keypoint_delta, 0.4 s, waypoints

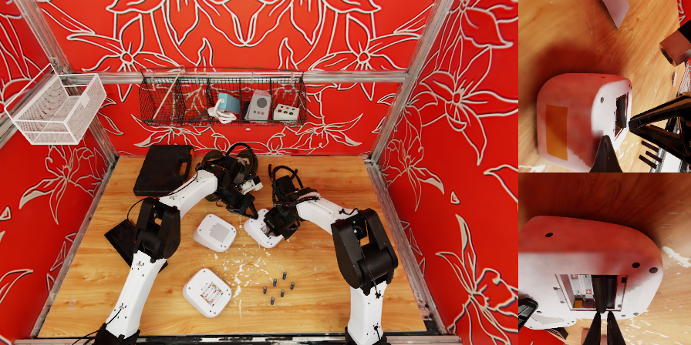R 39 821 461, -40 91 8, 67 35 -66, 5. L -12 807 517, 68 71 -21, 55 -67 -50, 0. Camera 873, 0 75 67, 100 0 0

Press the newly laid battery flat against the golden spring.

R498501503503502499497499505 L498517501491510498489509498
